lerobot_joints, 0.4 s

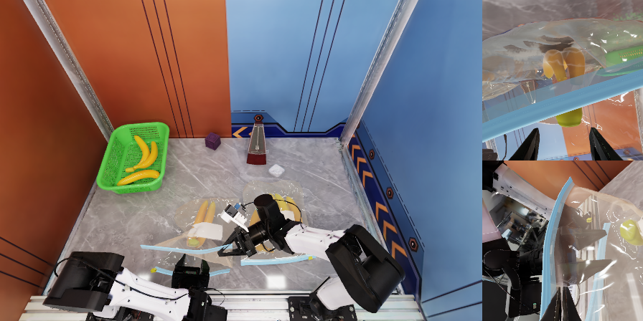R joints 38 83 30 22 -76 20, 124 -6 165, -43 89 -14, 62 18 -76, 3. L joints -97 98 47 -63 -68 76, 129 87 109, 94 4 -34, 3 98 20, 50. Camera -132 -63 880, 65 0 -76, 0 -100 0
{"right_j1.pos": 37.6, "right_j2.pos": 83.5, "right_j3.pos": 30.5, "right_j4.pos": 21.6, "right_j5.pos": -76.0, "right_j6.pos": 19.9, "right_grip.pos": 3, "left_j1.pos": -96.8, "left_j2.pos": 97.7, "left_j3.pos": 47.5, "left_j4.pos": -63.3, "left_j5.pos": -67.7, "left_j6.pos": 76.5, "left_grip.pos": 54}

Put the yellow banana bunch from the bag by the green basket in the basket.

{"right_j1.pos": 37.6, "right_j2.pos": 83.5, "right_j3.pos": 30.5, "right_j4.pos": 21.6, "right_j5.pos": -76.0, "right_j6.pos": 19.9, "right_grip.pos": 0, "left_j1.pos": -92.3, "left_j2.pos": 89.3, "left_j3.pos": 40.4, "left_j4.pos": -47.0, "left_j5.pos": -67.3, "left_j6.pos": 90.9, "left_grip.pos": 54}
